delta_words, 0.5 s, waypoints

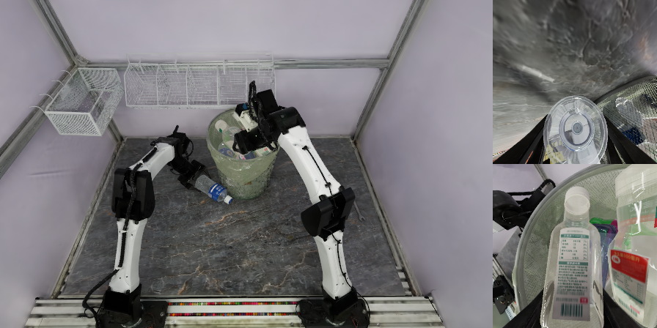R -16 611 567, -52 78 34, 77 25 59, 56. L -178 848 579, 52 85 -6, 60 -32 73, 62. Camera 885, 0 78 62, 100 0 0

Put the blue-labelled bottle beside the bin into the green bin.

R left 6 down 4 near 1 tipleft 1 open 18 L left 24 up 75 near 25 tipaway 8 cw 7 tipright 2 close 5
